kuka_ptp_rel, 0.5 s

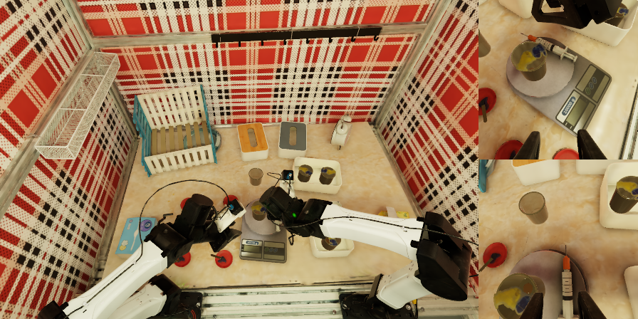R joints 57 89 59 -27 33 49, 281 -35 141, 70 10 -71, 1 -99 -13, 30. L joints -35 49 32 -28 19 17, 186 107 148, 36 -66 -66, -87 -49 2, 32. Camera -128 67 885, 62 3 -79, 1 -100 -3

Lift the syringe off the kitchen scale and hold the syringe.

R: PTP_REL {A1 -0.02, A2 0.06, A3 0.03, A4 -0.03, A5 0.01, A6 -0.02}
R: GRIP(29.8)
L: PTP_REL {A1 0.10, A2 0.05, A3 -0.01, A4 0.05, A5 0.07, A6 0.09}
L: GRIP(30.0)
